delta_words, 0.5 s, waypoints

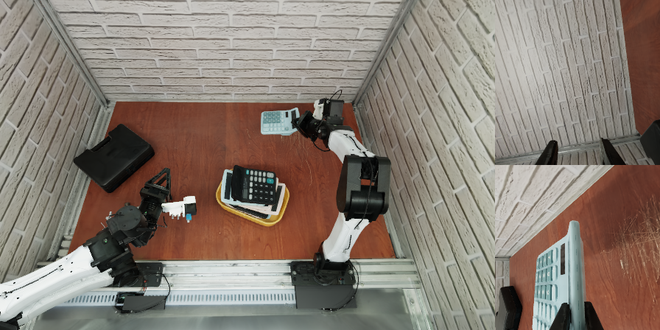R 192 761 626, -48 58 65, 67 73 -15, 14. L -218 661 348, 23 5 97, -20 98 0, 34. Camera 911, 2 86 50, 100 -2 0

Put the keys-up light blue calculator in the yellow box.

R left 50 up 91 near 148 tipaway 6 cw 6 tipleft 1 close 14 L left 29 down 15 away 11 tipnear 2 ccw 4 close 1
